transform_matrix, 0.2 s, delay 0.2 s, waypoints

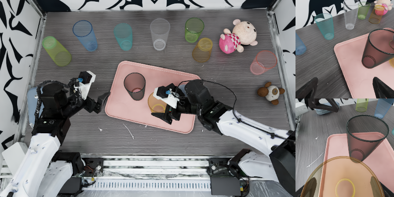R 230 -11 119, 23 84 -50, 96 -26 0, 85. L 284 213 147, 70 -51 -50, -60 -80 -1, 90. Camera 2 1 873, 31 3 -95, 0 -100 -3
right matrix: 0.134 0.965 0.225 0.230 0.480 -0.262 0.837 -0.011 0.867 -0.004 -0.499 0.119; gripper: 0.085
left matrix: 0.391 -0.598 0.699 0.284 -0.308 -0.801 -0.513 0.213 0.867 -0.015 -0.497 0.147; gripper: 0.090

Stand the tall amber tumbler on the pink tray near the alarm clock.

right matrix: 0.179 0.960 0.215 0.225 0.515 -0.278 0.811 -0.016 0.838 -0.034 -0.544 0.124; gripper: 0.075
left matrix: 0.302 -0.764 0.570 0.269 -0.389 -0.645 -0.658 0.173 0.870 -0.022 -0.492 0.177
